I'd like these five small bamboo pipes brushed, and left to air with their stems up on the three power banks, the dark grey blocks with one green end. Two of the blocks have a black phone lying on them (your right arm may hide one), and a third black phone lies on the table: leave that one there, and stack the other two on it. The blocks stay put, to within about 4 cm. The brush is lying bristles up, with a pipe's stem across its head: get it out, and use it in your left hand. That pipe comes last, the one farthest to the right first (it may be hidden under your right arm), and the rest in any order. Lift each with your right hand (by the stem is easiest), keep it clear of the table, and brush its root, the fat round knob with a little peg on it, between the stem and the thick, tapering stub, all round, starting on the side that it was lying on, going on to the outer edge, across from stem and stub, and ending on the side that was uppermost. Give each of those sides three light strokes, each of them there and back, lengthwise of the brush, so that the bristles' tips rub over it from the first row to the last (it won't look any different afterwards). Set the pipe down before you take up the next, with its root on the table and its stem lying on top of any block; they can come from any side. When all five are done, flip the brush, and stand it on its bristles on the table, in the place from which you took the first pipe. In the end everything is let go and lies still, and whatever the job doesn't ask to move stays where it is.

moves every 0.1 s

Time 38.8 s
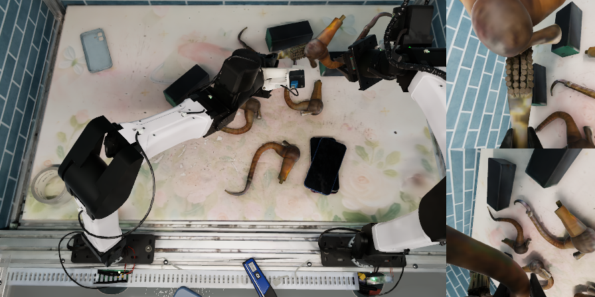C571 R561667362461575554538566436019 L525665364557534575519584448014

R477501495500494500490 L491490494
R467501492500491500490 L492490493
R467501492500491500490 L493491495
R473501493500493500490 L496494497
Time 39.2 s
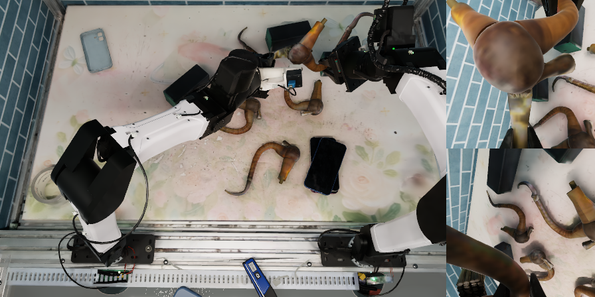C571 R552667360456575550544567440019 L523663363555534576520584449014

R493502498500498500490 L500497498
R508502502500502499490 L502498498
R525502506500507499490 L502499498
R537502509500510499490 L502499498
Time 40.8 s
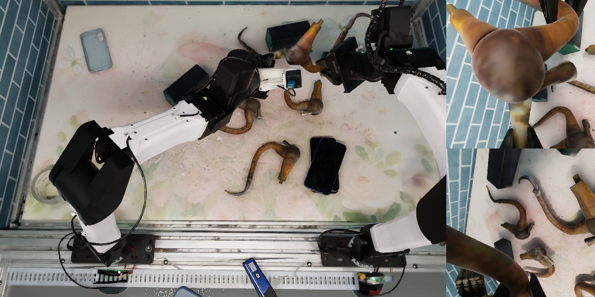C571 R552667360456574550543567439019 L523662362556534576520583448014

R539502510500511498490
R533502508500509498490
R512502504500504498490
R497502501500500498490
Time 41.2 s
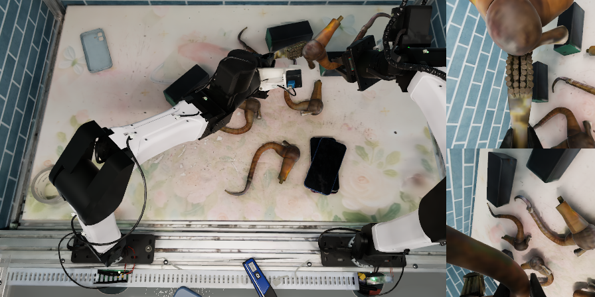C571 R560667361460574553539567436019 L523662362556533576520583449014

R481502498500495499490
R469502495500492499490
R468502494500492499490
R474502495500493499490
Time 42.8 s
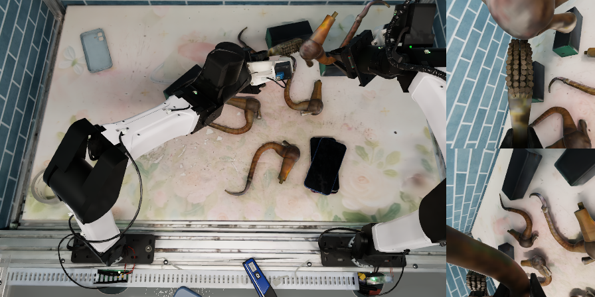C571 R557661364451566557551575457019 L518663364560536572527575440014

R461439525548463493490 L464511482471494489490
R456436524551462493490 L466508477470494488490
R450436521553462492490 L467512473468493489490
R449439518554463492490 L468518471466492490490
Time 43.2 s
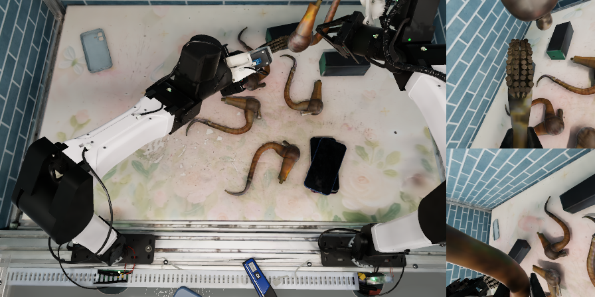C571 R545645370434543561562578512019 L509656358563541566541556428014

R448446513554465492490 L470523468465491491490
R448451509554467492490 L470524465465491492490
R449455503554469492490 L471524464464490492490
R450454498556470492490 L471522463464489492490
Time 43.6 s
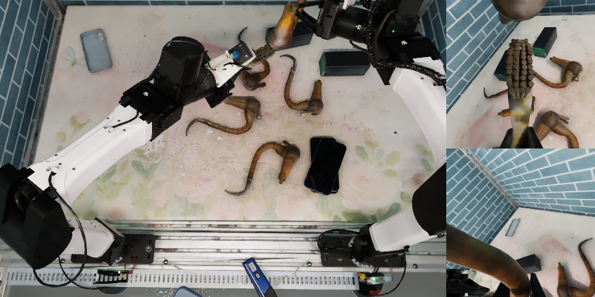C571 R529631371417521551554554565019 L501654348564549559551530420014

R452456492556473494490 L472521464465489492490
R453460488556475495490 L472521463465489493490
R459473487547480497490 L476520469470490495490
R466484488539484498490 L479519474474492497490
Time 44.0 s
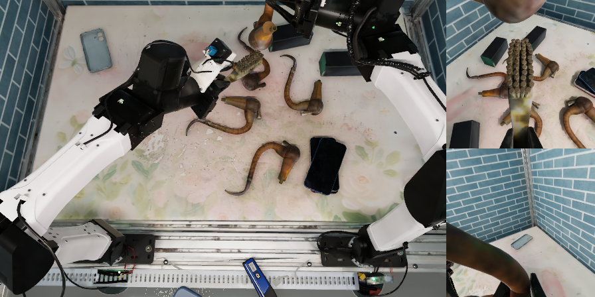C571 R514620367406504534534512593019 L495651339566554553560505420014

R477499492527490499490 L484518482480494500490
R485511496518494500490 L488518489484495502490
R491520500509498500490 L491516495487496503490
R494527503 L493512499490497503490
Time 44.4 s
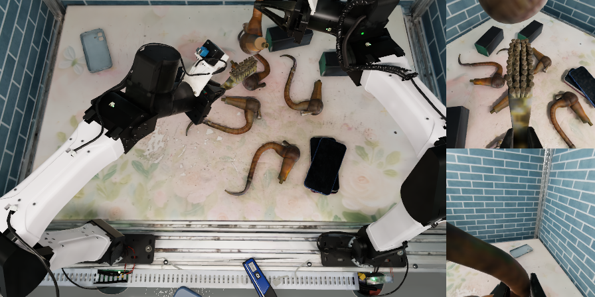C571 R510619363403498526526493596019 L493651335565558549563495422014

R496523505 L494509501493498503490
R497517506 L495507502495498503490
R498514507 L495509503495498503490
R498514507 L495509503495498503490
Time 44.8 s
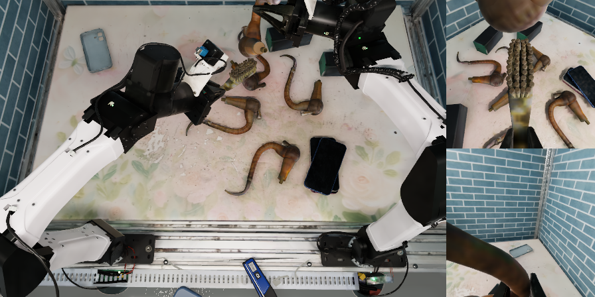C571 R509620362403498526526491596019 L493651335565559548563494423014

R498515507497501499490 L495509503495498503490
R498516507497501499490 L495509503495499503490
R498515507497501499490 L496509503496499503490
R498513506 L497510503497499503490
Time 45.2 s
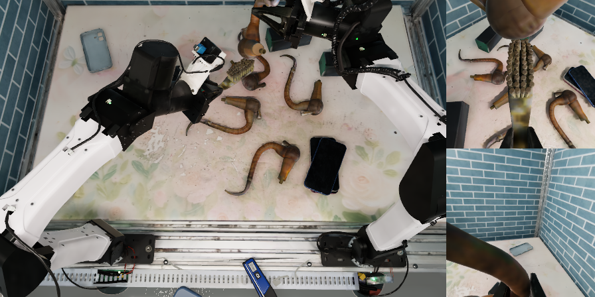C571 R509623363403499525525492596019 L492651336564560548564493424014

R499506504 L499510501497500502490
L500507501
R501497501 L500503501
R501497500
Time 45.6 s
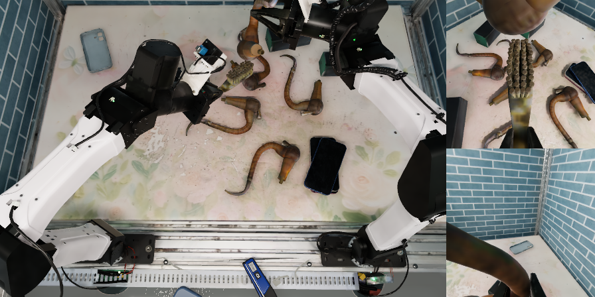C571 R509625364403499526526494596019 L492654336563562546564492424014

R501497500
R500497500
R500497499
R500497499
R500497499
R500498499
R500498499
R500497499
R500498499
R500498499
R500498499
R500498499
R500498499
R500498499 L498494503503499498490
R501498499 L496490505505499496490
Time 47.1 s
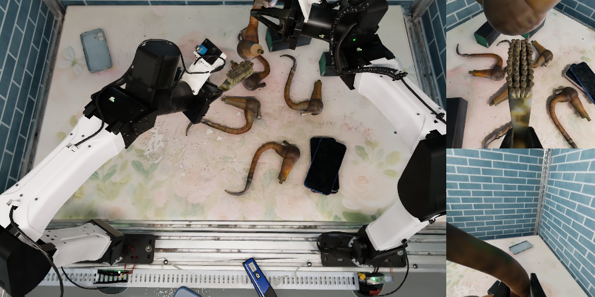C571 R509625364404499526526493596019 L491653336563562547565492424014

L497487505504499496490
R500498499 L498486501503499497490
L499488498
R500498499 L500488497
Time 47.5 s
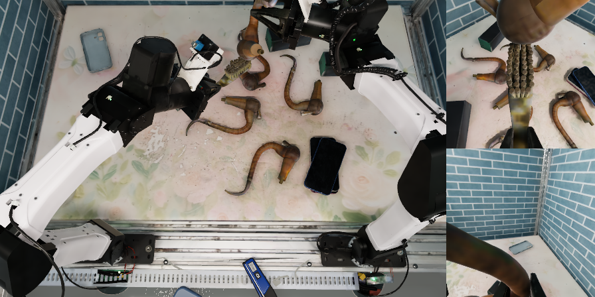C571 R509625364404499526526493596019 L491652338564560549565492425014

R496498496500499500490 L500488497
R491498493500497500490 L499490497
R478498484500494500490 L499490497
R469498477500491500490 L499490496
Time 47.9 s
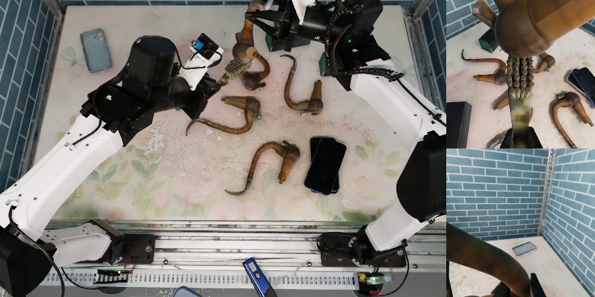C571 R504625362403499523523493597019 L491651338564559549565492425014

R470498476500491500490 L499491497
R476498480500493500490 L499493497
R495499495500498500490 L500496498
R509499506500502500490 L501497499
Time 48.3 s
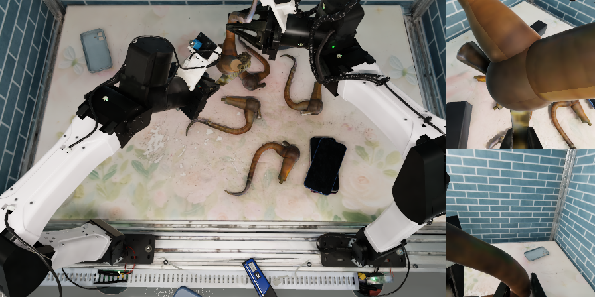C571 R497624356401499515516493599019 L490650337564559549565492425014

R524499518500506500490 L501497500
R534500525500509500490 L501497500
R536500525499510500490 L501497500
R530500520499508500490 L501498500
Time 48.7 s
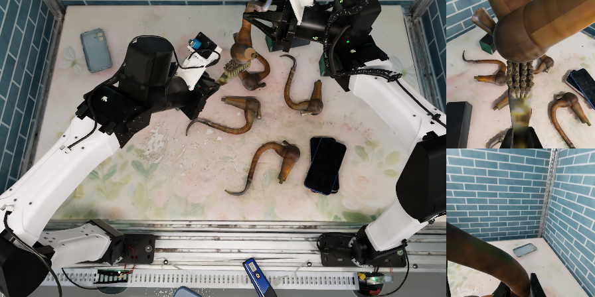C571 R506624363403499524524492597019 L490649337564559550565492425014

R510501506499502500490
R495501496499498500490
R479501484499494499490
R468501476499491499490
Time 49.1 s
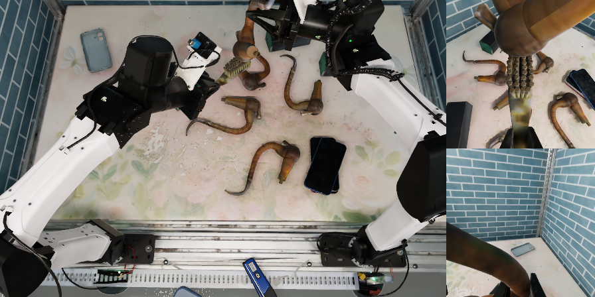C571 R505624362403498523523492597019 L490649337564559550565492425014

R468501476499491499490
R475502480498493499490 L500499501
R495502495498498499490
R509502506498502499490
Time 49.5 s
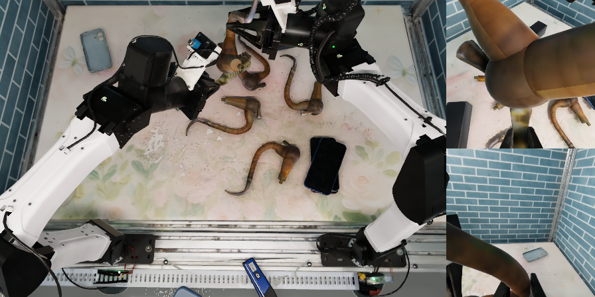C571 R497624356401498516516491598019 L490649337564559550565492425014

R523502517498506499490
R534502525498509499490
R536502526498509500490
R531502521497508500490
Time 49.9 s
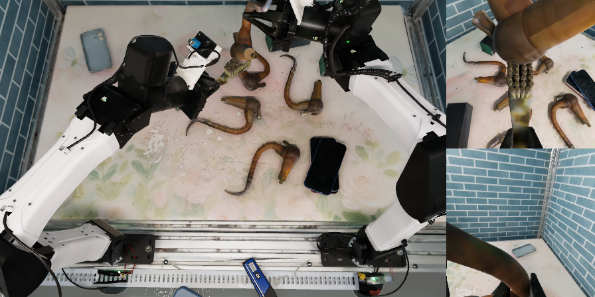C571 R506624363403498525525491597019 L490649337564558550565492425014

R510502506497502500490
R494502496497498500490
R478502484497493499490
R467503476497490499490
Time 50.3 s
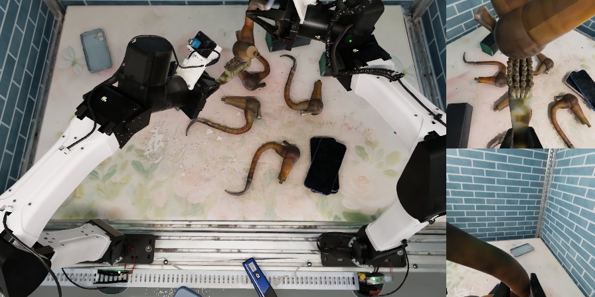C571 R505624362403498523523491597019 L490649337564558550565492425014

R469503476498491499490
R475502480498492499490
R494502494498498499490
R508502506497502499490 L500499501
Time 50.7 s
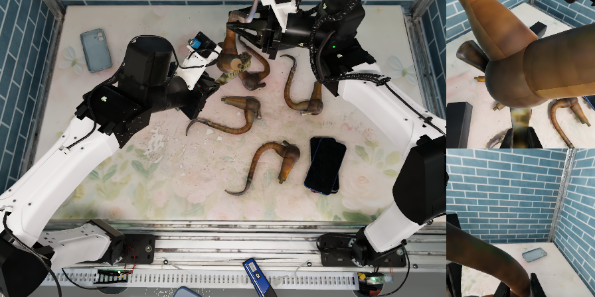C571 R497624356401498516516491598019 L490649337564558550565492425014

R523503517497506499490
R534503525497509499490
R536503526497509499490
R531503521497508500490
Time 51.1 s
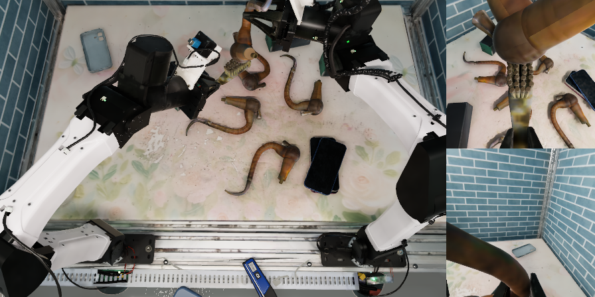C571 R506624363403498525525491596019 L490648337564558550565492425014

R518500514498507500490 L505504500499501497490
R510498511498509501490 L509507499498502493490
R515490515499519503490 L517512494490503487490
R523482519500529506490 L523518490482505481490
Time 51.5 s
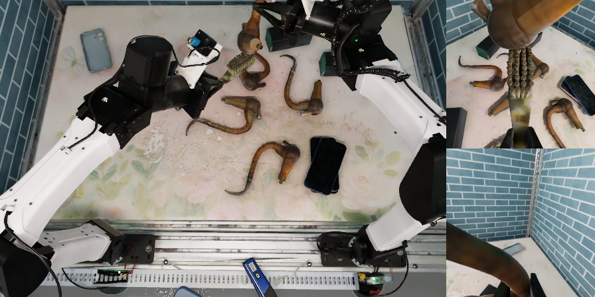C571 R511622366407497536536491593019 L493647337569554548564486424014

R535480517501539510490 L529517486472507477490
R545477514503545513490 L533518485465508476490
R553483507504549517490 L534514484460509477490
R560487503505551519490 L533506483459509477490
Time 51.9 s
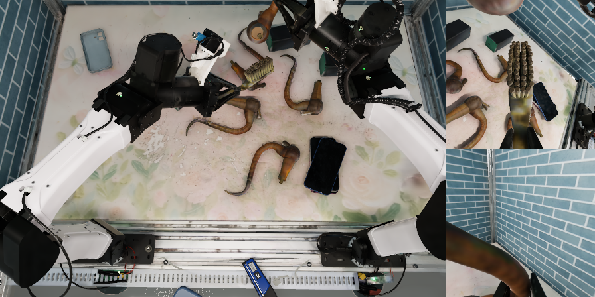C571 R521619367429489570571494571019 L503649333584547528551451430014

R558498495504547520490 L531497484462510480490
R556503490503542519490 L530492485465510482490
R545506487503532516490 L524495488472509488490
R535505485503523513490 L516501491477508493490
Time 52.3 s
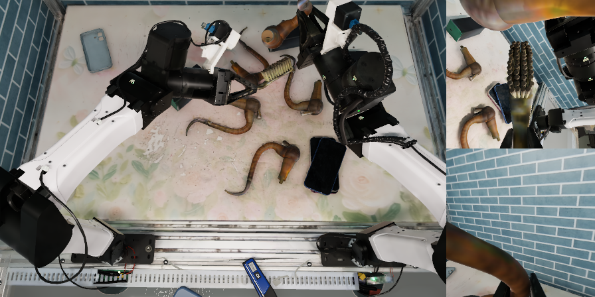C571 R534624362461483590592503540019 L510645332593537510536425444014

R525500487504515510490 L509505495483506497490
R518499488504509508490 L505507498488504499490
R513496491504505506490 L502511498490503501490
R509497493503503505490 L500513498491502502490
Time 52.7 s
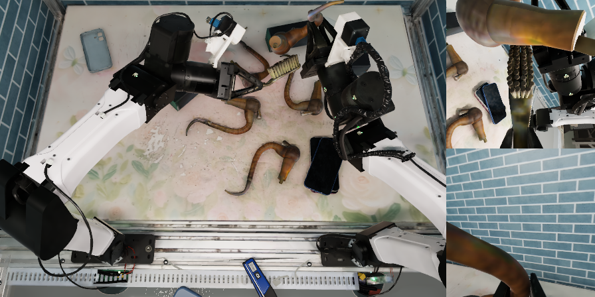C571 R538627359470481594595506531019 L513641332594533505531421447014

R505495495503501504490 L500516498492502502490
R503495497503501504490 L500518498492501503490
R502495498503500504490 L500519498492501503490
R502495498502500504490 L500519498492501503490
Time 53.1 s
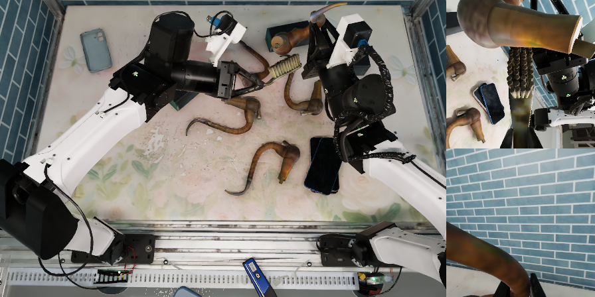C571 R539626358472480594595506530019 L513641331595532505530421447014

R502496498502500503490 L500519498492501503490
R502496498502500503490 L500519498492501503490
R501497499502500503490 L499518498493501503490
R501497499 L498514498494501503490
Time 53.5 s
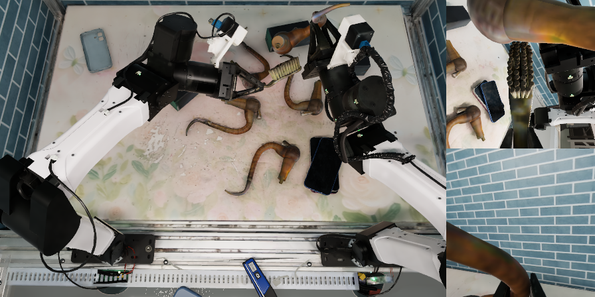C571 R539626358472478593595508530019 L513644331594534503531419450014

R501498500 L498510497496500502490
L498507498
R500502501 L498504499
R500503501 L498504499
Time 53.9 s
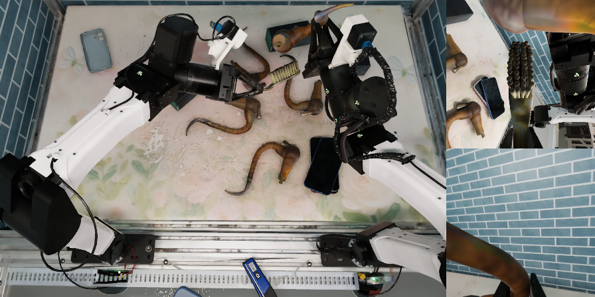C571 R539625357472476593595509531019 L513645331594535502531418452014

R500503501 L499502500
R500502501 L499501500
hold
hold
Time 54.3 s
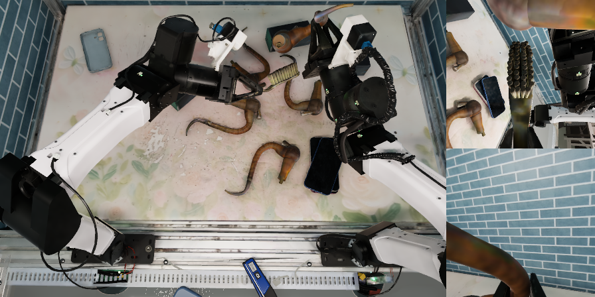C571 R539625357472477593595509531019 L513646331594535501532418453014

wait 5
R499502501
hold
hold
hold
L497494505502497498490
L494489510503495496490
L492487512503495496490
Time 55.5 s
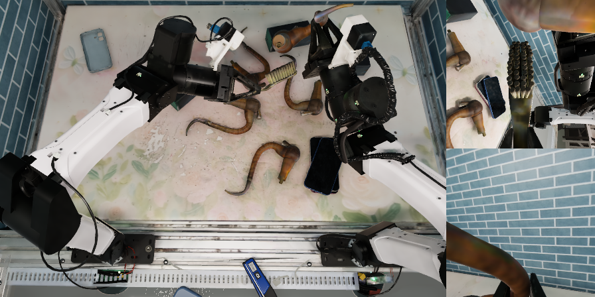C571 R539625357472477593595509531019 L512647332594535503533417455014

L493482512504496497490
L496483507505498497490
L499483504505500498490
R495500498500498499490 L501483502505500498490
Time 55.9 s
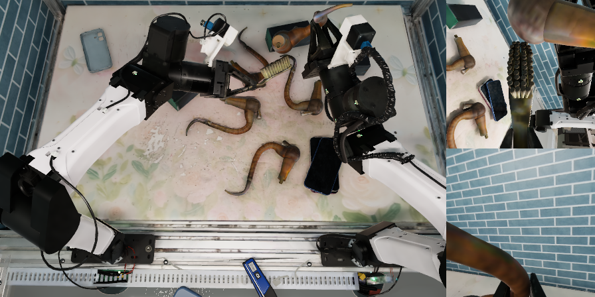C571 R539626358472477593595509530019 L510646334594534506533417456014

R490499496500497499490 L501483502505500498490
R477499489500493500490 L501483502505500498490
R465498484500490500490 L501483502505500498490
R466498483501490500490 L501485501504500498490
